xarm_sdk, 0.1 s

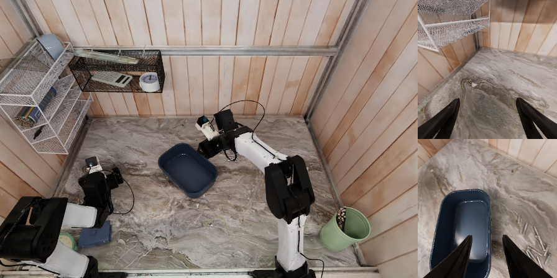R 452 -50 131, 37 54 -76, 69 -71 -16, 49. L 372 349 92, 88 34 -32, 36 -93 -1, 86. Camera -123 -61 883, 64 -1 -77, -1 -100 0
right.set_servo_cartesian([451.8, -50.1, 131.0, -167.8, -39.3, 36.5])
right.set_gripper_position(486)
left.set_servo_cartesian([372.3, 349.3, 92.0, -177.8, -71.2, 18.9])
left.set_gripper_position(850)

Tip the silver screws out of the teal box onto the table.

right.set_servo_cartesian([449.9, -49.2, 140.3, -167.8, -40.5, 36.9])
right.set_gripper_position(492)
left.set_servo_cartesian([372.4, 349.3, 92.2, -177.8, -71.2, 18.9])
